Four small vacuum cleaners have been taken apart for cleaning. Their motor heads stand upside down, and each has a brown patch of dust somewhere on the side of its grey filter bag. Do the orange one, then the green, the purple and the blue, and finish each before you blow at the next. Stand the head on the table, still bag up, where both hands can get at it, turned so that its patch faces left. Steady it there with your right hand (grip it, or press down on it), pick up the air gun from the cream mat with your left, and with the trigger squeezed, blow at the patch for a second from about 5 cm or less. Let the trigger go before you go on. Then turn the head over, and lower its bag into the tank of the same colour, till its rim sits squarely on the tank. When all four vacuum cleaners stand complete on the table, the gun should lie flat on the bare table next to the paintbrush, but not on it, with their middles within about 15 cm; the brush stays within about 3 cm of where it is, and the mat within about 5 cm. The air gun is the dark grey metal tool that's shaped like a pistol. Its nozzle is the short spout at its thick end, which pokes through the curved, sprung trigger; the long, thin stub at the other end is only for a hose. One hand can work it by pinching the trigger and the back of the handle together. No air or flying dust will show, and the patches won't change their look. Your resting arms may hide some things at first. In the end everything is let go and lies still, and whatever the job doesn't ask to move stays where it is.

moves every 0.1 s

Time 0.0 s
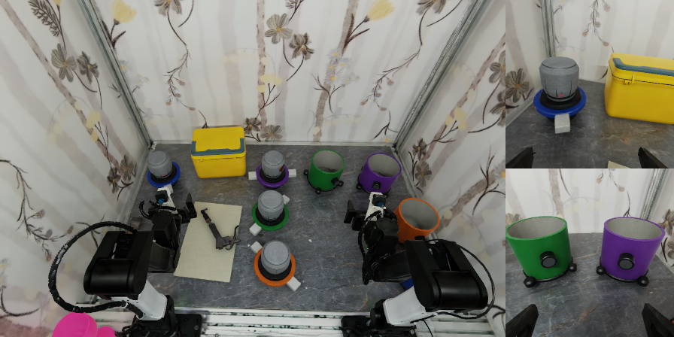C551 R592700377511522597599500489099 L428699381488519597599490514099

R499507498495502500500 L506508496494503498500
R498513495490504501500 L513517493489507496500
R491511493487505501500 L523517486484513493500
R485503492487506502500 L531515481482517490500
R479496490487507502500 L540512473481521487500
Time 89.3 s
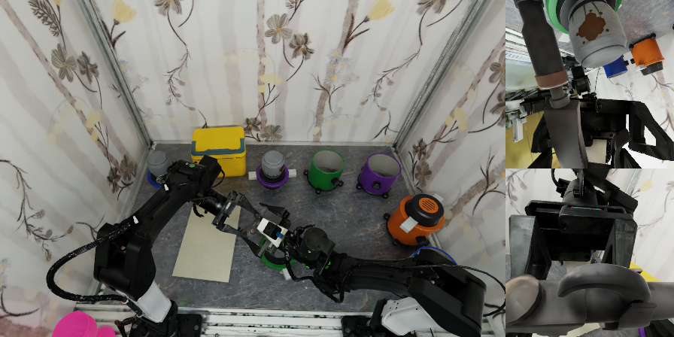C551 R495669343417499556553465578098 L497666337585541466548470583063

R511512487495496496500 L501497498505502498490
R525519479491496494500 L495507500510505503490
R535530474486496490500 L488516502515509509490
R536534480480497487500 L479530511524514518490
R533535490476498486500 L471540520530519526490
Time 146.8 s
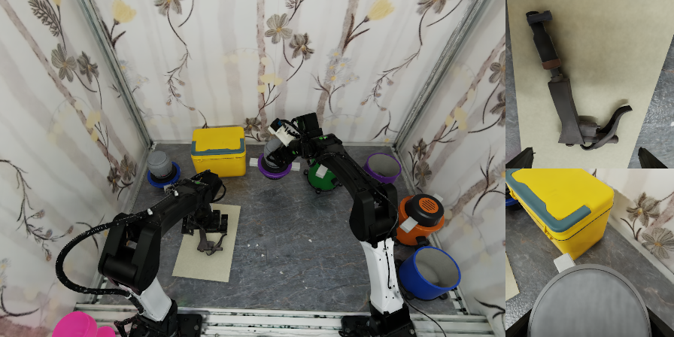C551 R516684422442566548563500577088 L458712355502600500600498502099

R513461474499539501490
R516477477498541500490
R521484481499544500490
R526484482501546500490
R529481479504547501490
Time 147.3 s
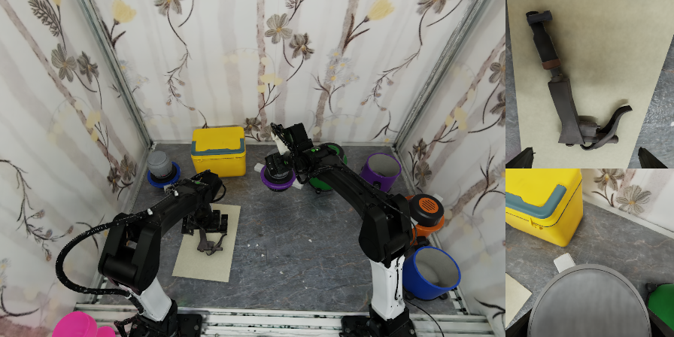C551 R519682407474575560592501539088 L458712355502600500600498502099

R531477476506548501490
R532476473509549502490
R533478471510550501490
R535482468511549501490
R536485467512549500490
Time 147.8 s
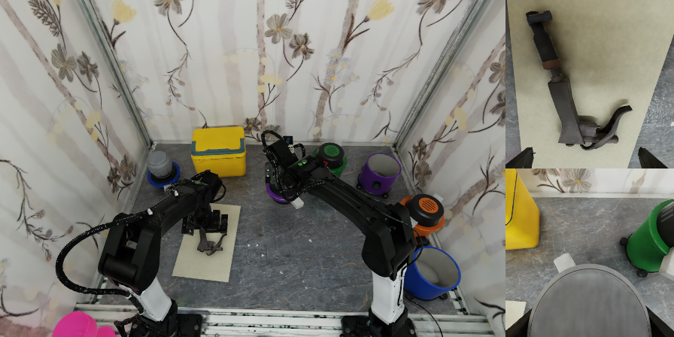C551 R525681394508575565599498490088 L458712355502600500600498502099

R538486467513547500490
R539486467514545499490
R538487469515542498490
R536488470516540497490
R532492472516538497490
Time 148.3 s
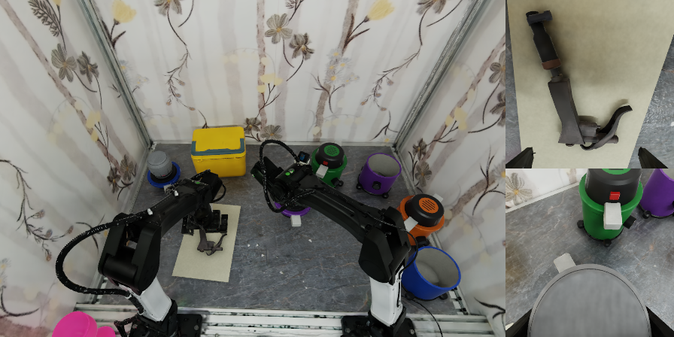C551 R533682380537572559584502446088 L458712355502600500600498502099

R529497473516536496490
R523510478512529495490
R517519482508522494490
R513523488505514493490
R512527492502508492490
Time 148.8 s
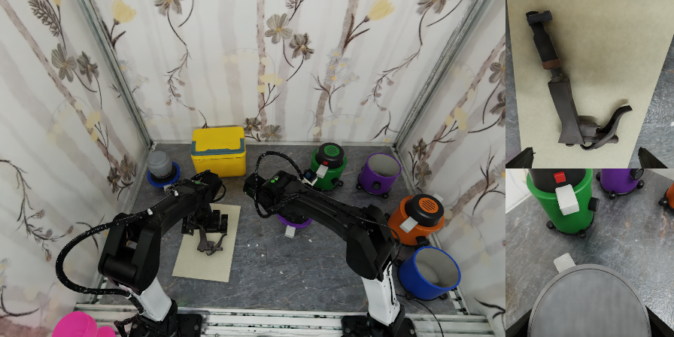C551 R536690372551570550564507424088 L458712355502600500600498502099

R512525493499504491490
R509522496499502492490
R507517497499501493490
R507514497500501493490
R507511497500500493490
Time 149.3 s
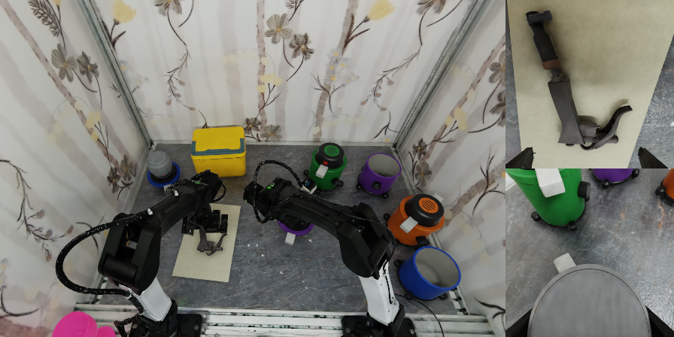C551 R536698371553571546562504422088 L458712355502600500600498502099

R508509498500500493490
R508507498500500493490
R508506498499500492490
R509504498500500492490
R509503497500500492490
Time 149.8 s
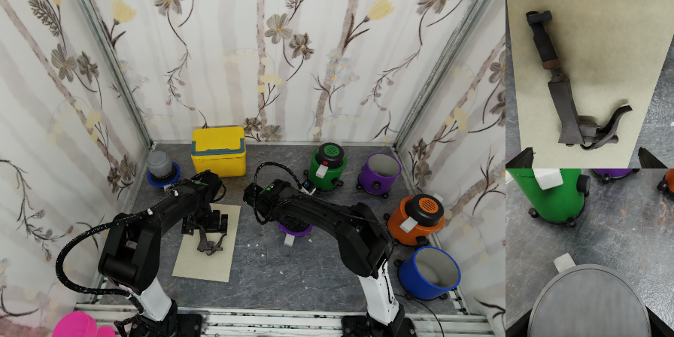C551 R536700370553572545562504422088 L458712355502600500600498502099

R509502498500500492490
R509502498500500492490
R509502498500500492490
R509502498500499492490
R509502498500499492490
R509502498499500494490
R507501499499500495490
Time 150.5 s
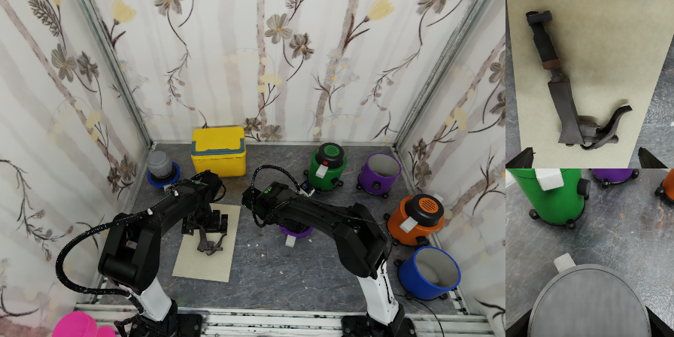C551 R536700370555569547563502423088 L458712355502600500600498502099

R506501499499500497490
R505501499
R504500500
R502500500
hold
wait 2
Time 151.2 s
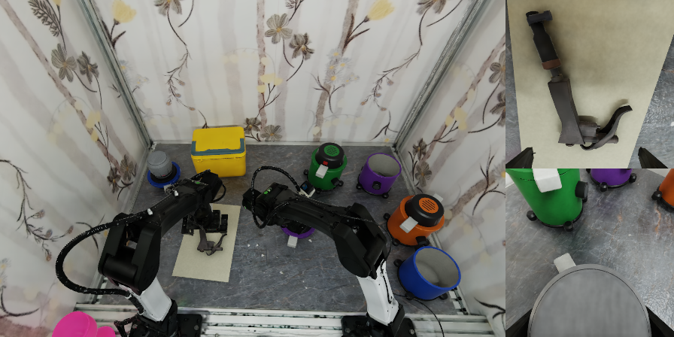C551 R537700370557567547564500423088 L458712355502600500600498502099

R501500500499501500514
R501500500499501500512
R500500500499500500510
R496500500
R494501500
